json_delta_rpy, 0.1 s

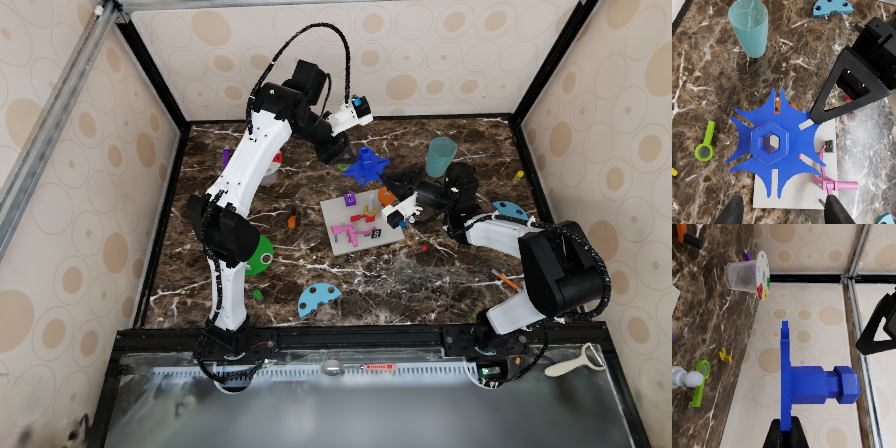R 358 -73 201, 52 84 -14, 7 12 99, 6. L 383 19 280, 13 -63 -77, -97 -25 5, 49. Camera -150 43 923, 47 1 -88, -2 -100 -2

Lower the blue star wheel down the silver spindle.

{"right": {"position": {"x": -0.4, "y": 0.8, "z": 0.1}, "rotation": {"roll": -0.5, "pitch": -0.7, "yaw": 0.3}, "grip": 0.00}, "left": {"grip": 0.52}}
